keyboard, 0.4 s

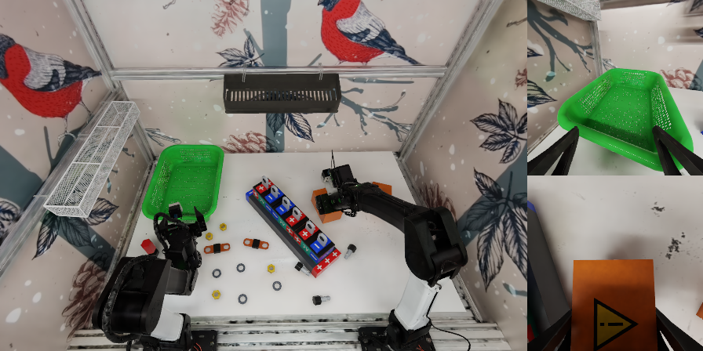R 236 819 546, -13 88 46, 96 0 28, 72. L -276 753 461, -34 11 93, 94 2 34, 90. Camera 887, 0 77 64, 100 0 0

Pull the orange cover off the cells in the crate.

R> f11 x41
